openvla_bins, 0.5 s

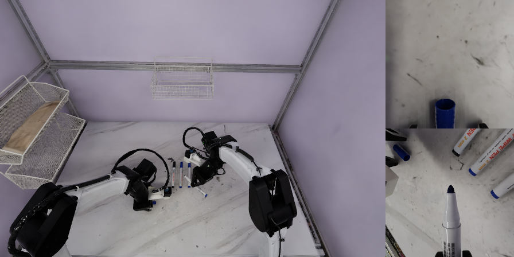R 9 225 780, -53 71 47, 59 -9 80, 12. L -186 319 805, 14 67 73, 14 72 -68, 40. Camera 823, 2 -68 -73

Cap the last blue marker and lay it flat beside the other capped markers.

127 127 128 128 128 128 0 128 127 127 129 128 128 0
